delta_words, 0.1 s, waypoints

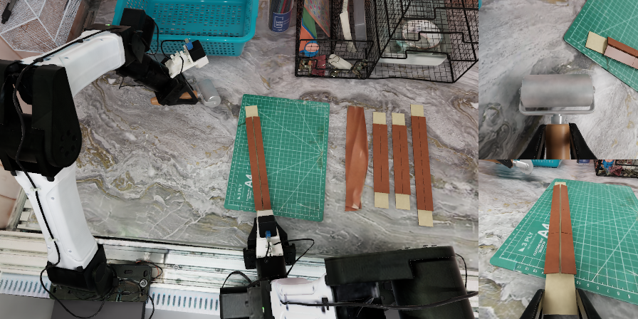R 29 708 126, -7 41 91, 100 -2 9, 29. L -142 674 425, 58 82 3, 38 -24 -89, 22. Camera 721, -3 93 36, 100 4 0

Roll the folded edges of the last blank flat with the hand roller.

R right 0 close 29 L right 14 up 33 near 39 tipnear 9 ccw 12 tipleft 8 close 22
